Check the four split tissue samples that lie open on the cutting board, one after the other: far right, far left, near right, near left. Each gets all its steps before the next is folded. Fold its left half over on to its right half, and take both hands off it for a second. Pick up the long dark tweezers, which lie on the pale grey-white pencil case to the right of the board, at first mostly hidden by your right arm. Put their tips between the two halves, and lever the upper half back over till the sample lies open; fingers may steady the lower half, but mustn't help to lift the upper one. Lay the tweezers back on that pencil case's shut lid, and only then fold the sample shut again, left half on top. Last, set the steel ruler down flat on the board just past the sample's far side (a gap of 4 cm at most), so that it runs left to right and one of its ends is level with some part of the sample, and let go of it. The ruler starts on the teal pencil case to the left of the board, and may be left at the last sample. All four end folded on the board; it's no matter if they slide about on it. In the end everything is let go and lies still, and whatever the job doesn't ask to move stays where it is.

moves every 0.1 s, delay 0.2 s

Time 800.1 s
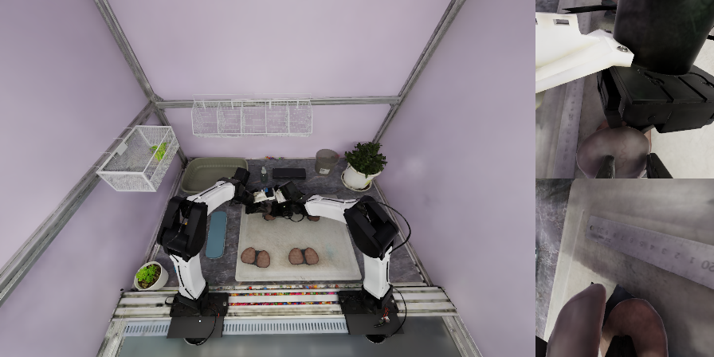C550 R503691351441579519580554525000 L495678351567574499504496400041

R532448492 L486487515501500518500
R531448486502498502500 L481492513500501519500
R530451481502497503500 L479498511499502520500
R532460476501496503500 L477502511498503521500
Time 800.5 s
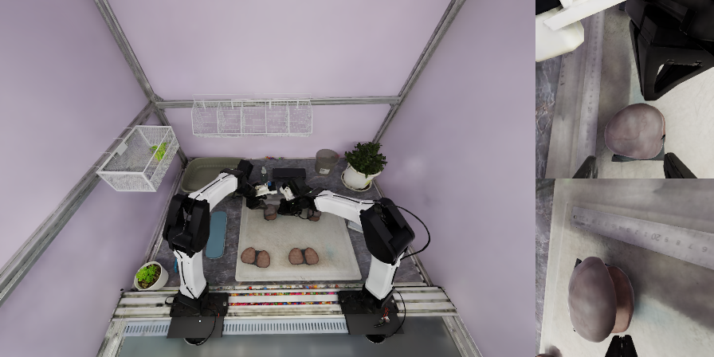C550 R513683349445582518583551522000 L493674357557582501505498400048

R534467475500496503500 L477502512498503521500
R535471474500496503500 L477501512499503521500
R534473474501496504500 L482500505499503515500
R534474474502495504500 L488499499499502510500
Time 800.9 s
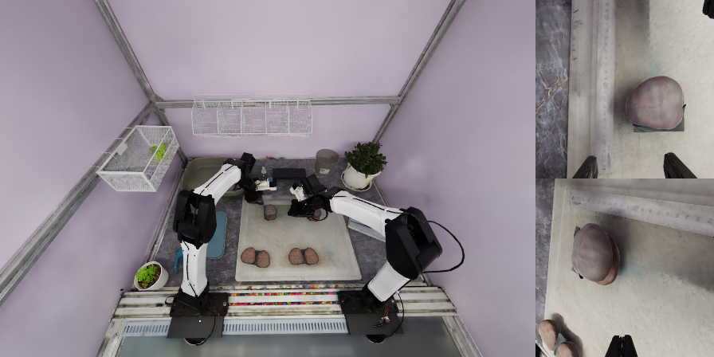C550 R526678341447583514584550521000 L488675364539592500504498400048

R533476474502495504500 L493498496499502506500
R533478474502495504500 L497496499501502503500
R533480473502495504500 L499496501
R533481473502495504500 L499496502
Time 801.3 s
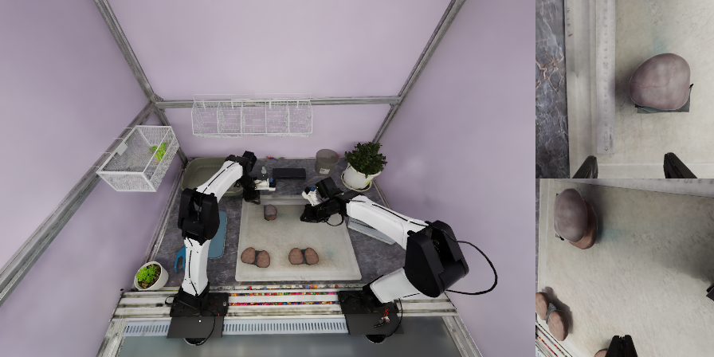C550 R539676333447584511584550521000 L485676363533594498503496400048

R533481473502495504500 L500495502
R533482472502495504500 L500496502
R532483472502494504500 L501497501
R531484470502494503500
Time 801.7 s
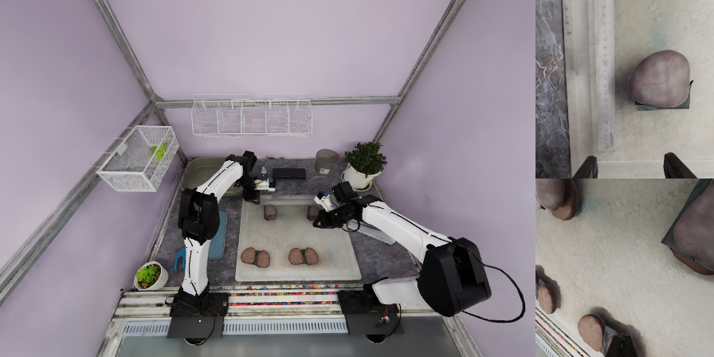C550 R551675326447584509584550520000 L485675363532595498502498400048

R531485470501494503500
R528486470501494503500
R519487477502494504500
R514488479502494504500
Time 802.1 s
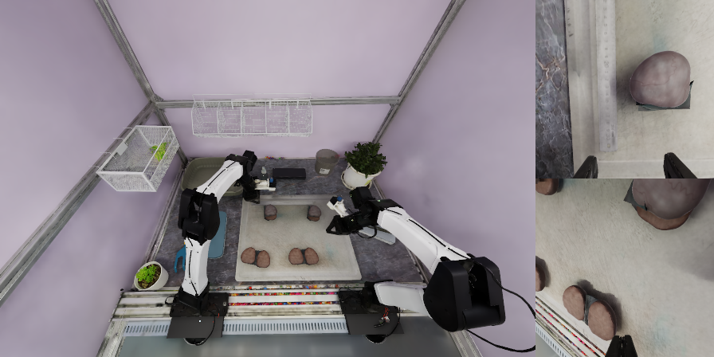C550 R562675320448585507584550520000 L485675363532595498502498400048

R511487481503494504500
R511487483503495504500
R509487485503496504500
R506487487503497504500
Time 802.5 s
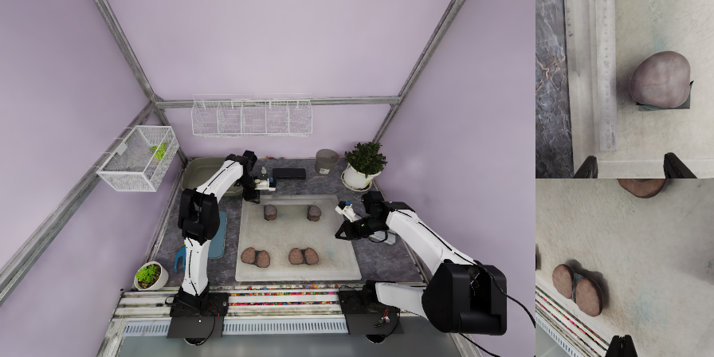C550 R569675315448585504584550522000 L485675363532595498502498400048

R503488488503497504500
R502487490503498503500
R502487491503498503500
R503488491504499503500
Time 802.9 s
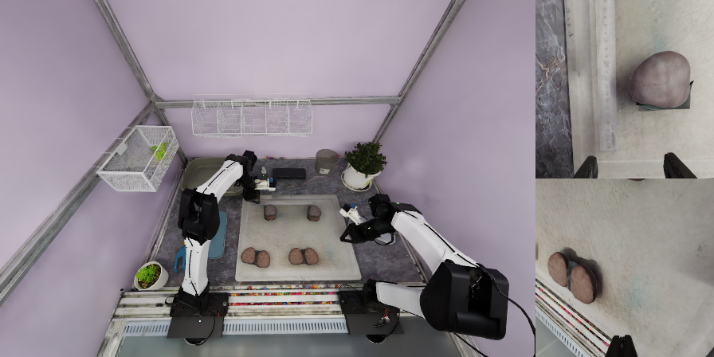C550 R572675312447585502583551523000 L485675363532595498502498400048

R504488492504499503500
R501488493503499503500
R498488495503499503500
R496488496503499502500
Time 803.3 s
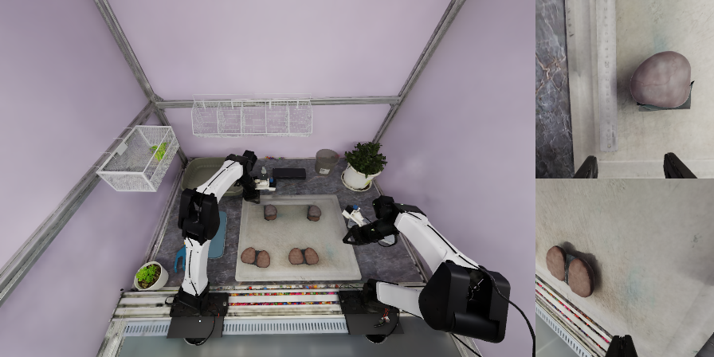C550 R574675311447585502582551524000 L485675363532595499502498400048

R497488497503500502500
R497488497503500502500
R497488497503500502500
R497489498503500502500
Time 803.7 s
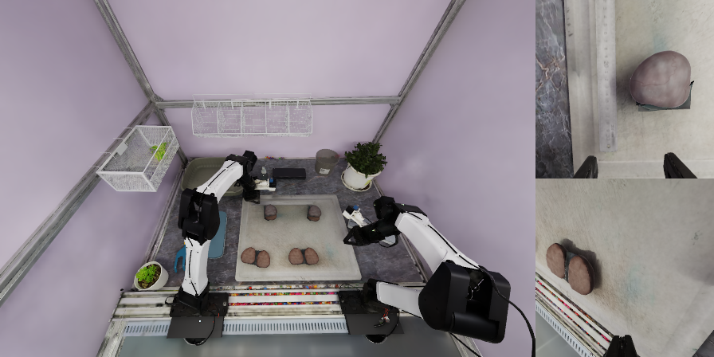C550 R574675310447585502582551525000 L485675363532595498502498400048

R497492500502500502500
R498495502
R499496503
R500497504
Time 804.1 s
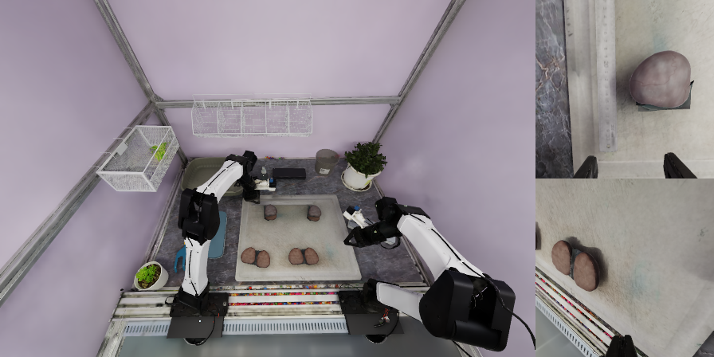C550 R573673309446584503582552525000 L485675363532595498502498400048

R500498503
hold
hold
hold
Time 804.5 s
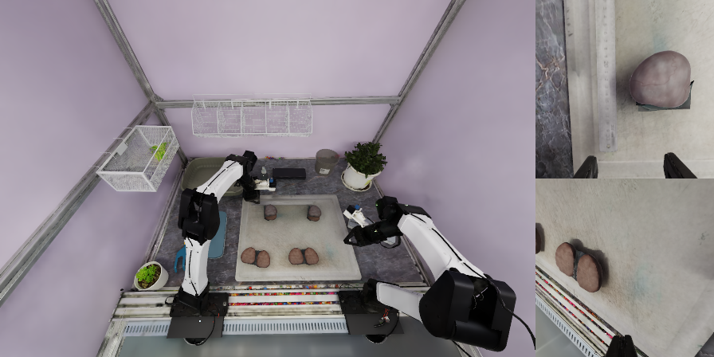C550 R573672310445583504581552526000 L485675363532595498502498400048

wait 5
L508508509
L517517518500500499500
L517517519
L517533518498499499500
L512542514496499499500
L510539513497499498500
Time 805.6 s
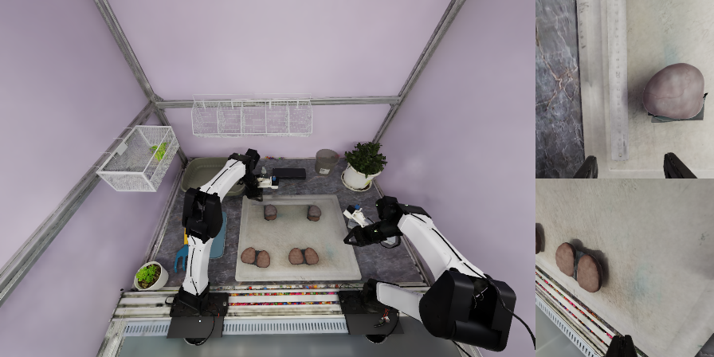C550 R573672310445583504581552526000 L489676367533594501501500400048

L509538510498499498500
L508534507
L506535504498499498500
L505535503497500498500
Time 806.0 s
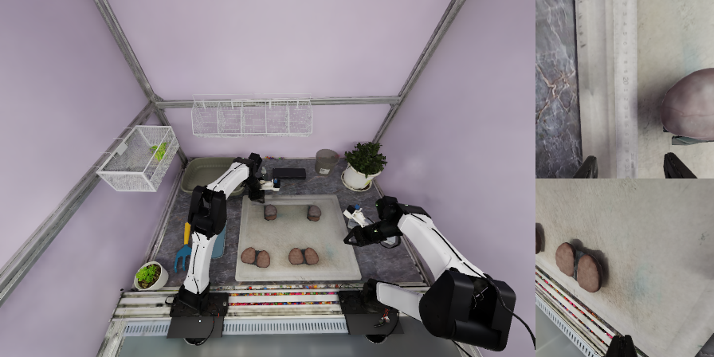C550 R573672310445583504581552526000 L491685370534594501502500400048

L505534502496500499500
L504530502496500499500
L503528500496500499500
L502527499496500499500
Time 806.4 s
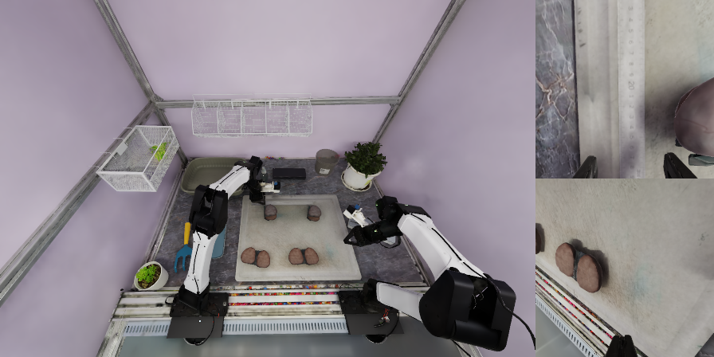C550 R573672310445583504581552526000 L491689371535594501502500400048

L502527498496500500500
L501527497496500500500
L500528496496500500500
L500526496496500500500
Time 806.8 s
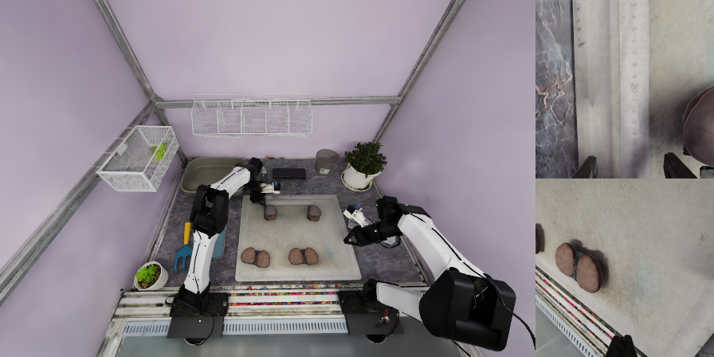C550 R573672310445583504581552526000 L492691371535593501502501400048

L500522497496500500500
L501518499497500500500
L501517498496500500500
L500517498496500500500
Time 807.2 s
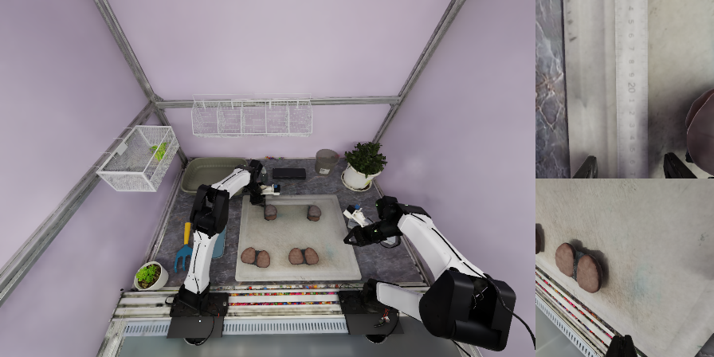C550 R573672310445583504581552526000 L492693370535594501502501400048

L500518497496500500500
L501516498496500500500
L501510498
L500509498
